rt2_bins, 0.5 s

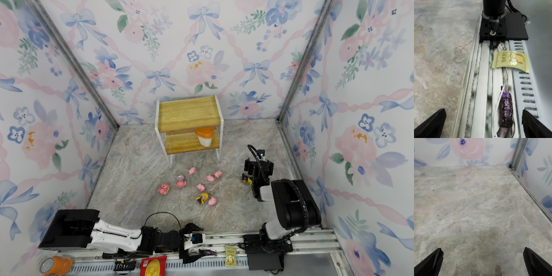R 375 -334 74, 88 -23 -41, -22 -97 7, 92. L 6 -22 54, 7 -83 -55, -100 -6 -3, 91. Camera -100 -71 892, 62 1 -78, -3 -100 -3

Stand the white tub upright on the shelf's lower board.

0 128 128 128 128 128 128 0 115 135 123 130 133 114 1
